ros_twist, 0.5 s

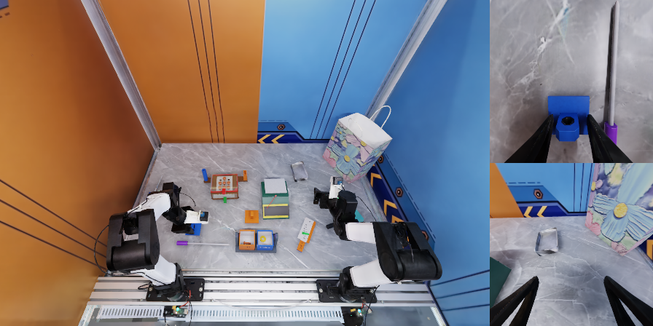R 376 -307 95, 92 -3 -40, -3 -100 1, 92. L 231 284 33, 1 -33 -94, -100 1 -1, 47. Camera -124 54 879, 64 1 -76, 1 -100 0

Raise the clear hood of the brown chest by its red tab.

right_twist: {linear: {x: 0.000, y: 0.000, z: 0.000}, angular: {x: 0.00, y: 0.00, z: 0.00}}
right_gripper: {position: 0.092}
left_twist: {linear: {x: -0.002, y: 0.015, z: 0.044}, angular: {x: 0.00, y: 0.01, z: 0.00}}
left_gripper: {position: 0.047}
